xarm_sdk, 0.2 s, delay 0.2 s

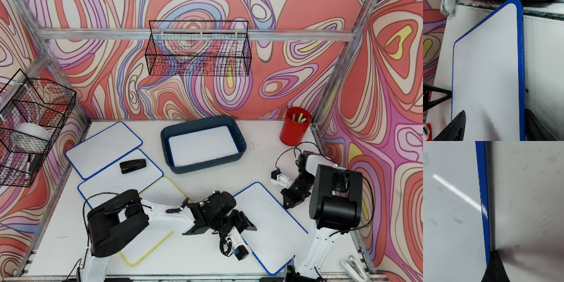R 275 -337 13, -15 24 -96, 52 -80 -28, 0. L 162 -175 35, -6 -78 -63, -41 59 -69, 64. Camera -140 -53 883, 65 0 -76, 0 -100 0
right.set_servo_cartesian([275.4, -337.3, 13.4, -163.6, 0.1, 33.1])
right.set_gripper_position(0)
left.set_servo_cartesian([162.5, -175.0, 34.8, -132.1, -20.8, -166.9])
left.set_gripper_position(558)

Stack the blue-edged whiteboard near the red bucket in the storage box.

right.set_servo_cartesian([255.8, -322.4, 9.2, -157.4, 2.7, 33.1])
left.set_servo_cartesian([170.1, -172.1, 49.0, -116.5, -12.8, -169.4])
left.set_gripper_position(556)
